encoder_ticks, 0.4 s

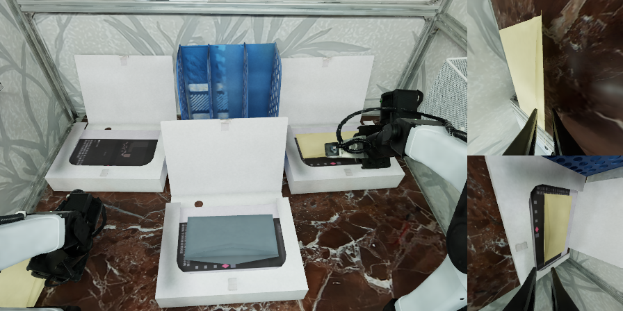R joints -6 93 68 -28 -6 -98, 425 -330 146, 60 4 -80, 80 6 60, 22. L joints 2 75 25 -38 -40 3, 152 411 28, -1 62 -78, -3 -78 -62, 21. Camera -117 -1 707, 68 -1 -73, 0 -100 1
1983,3112,2822,1733,1981,930,22,2074,2901,2329,1610,1597,2086,21

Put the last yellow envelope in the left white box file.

1983,3112,2822,1733,1981,930,22,2075,2900,2327,1631,1598,2093,22
